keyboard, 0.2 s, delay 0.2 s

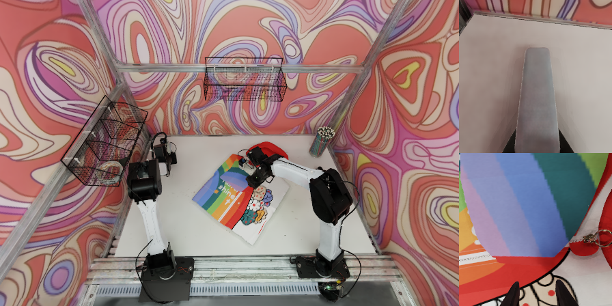R 115 816 486, -21 96 20, 73 1 69, 31. L -352 857 698, -14 57 81, 99 0 17, 24. Camera 878, 0 77 64, 100 0 0

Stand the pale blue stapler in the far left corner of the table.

R> x1 L> r1 w1 z28
